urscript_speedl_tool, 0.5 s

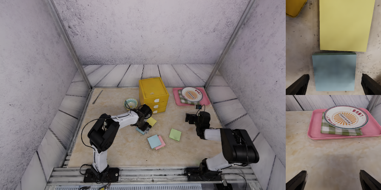R 385 808 510, 5 50 87, 100 -1 -6, 87. L -3 853 429, 14 97 19, 80 0 -60, 87. Camera 884, 0 75 66, 100 0 0

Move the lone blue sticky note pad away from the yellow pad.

speedl(in_tool([0.000, 0.000, 0.000, 0.00, 0.00, 0.00]), a=5) # right
rq_move(0) # right
speedl(in_tool([-0.005, 0.001, 0.008, 0.00, 0.00, 0.00]), a=5) # left
rq_move(0) # left
